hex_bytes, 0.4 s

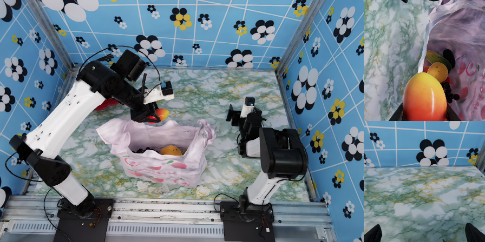R 278 796 554, 5 24 97, 100 0 -5, 92. L -76 605 389, 54 84 3, 19 -8 -98, 41. Camera 900, 1 86 52, 100 -1 0

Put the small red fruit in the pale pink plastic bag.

80080080080080080000080C88985C7E97D98269CD
